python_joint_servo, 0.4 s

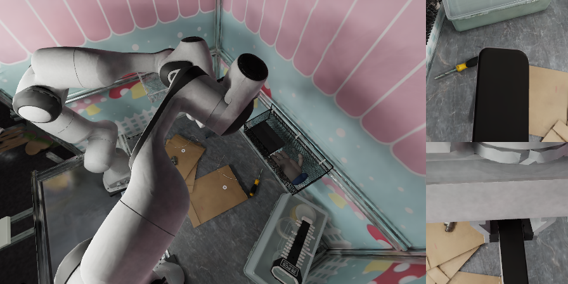R joints 27 -3 3 -92 19 99 -21, 458 44 577, -2 37 -93, 100 9 2, 54. L joints -25 -17 7 -118 -19 111 115, 466 109 494, 6 -37 -93, -99 -14 -1, 25. Camera 232 -302 1087, 25 44 -86, 87 -49 0
right.servo_j([0.476, -0.050, 0.059, -1.609, 0.339, 1.735, -0.360])
right.gripper.move(0.054)
left.servo_j([-0.430, -0.291, 0.121, -2.063, -0.324, 1.932, 2.010])
left.gripper.move(0.025)

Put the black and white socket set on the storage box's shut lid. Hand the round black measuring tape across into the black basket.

right.servo_j([0.476, -0.045, 0.055, -1.604, 0.345, 1.741, -0.364])
right.gripper.move(0.055)
left.servo_j([-0.430, -0.292, 0.121, -2.067, -0.323, 1.925, 2.010])
left.gripper.move(0.004)
